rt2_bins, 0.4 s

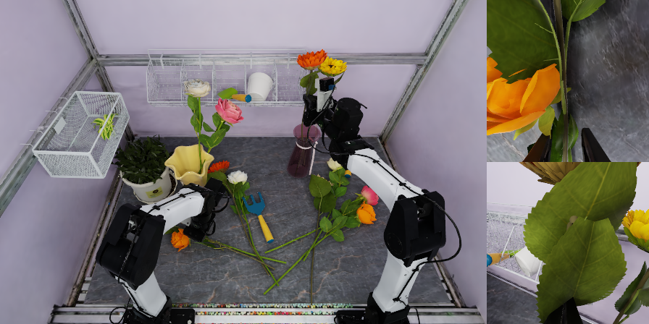R 566 -130 362, 92 40 1, 40 -92 1, 2. L 262 218 34, 7 19 -98, 93 -38 -1, 26. Camera -139 64 889, 64 0 -77, 0 -100 0

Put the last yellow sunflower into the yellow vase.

0 130 129 121 126 130 130 255 128 128 128 128 128 128 255
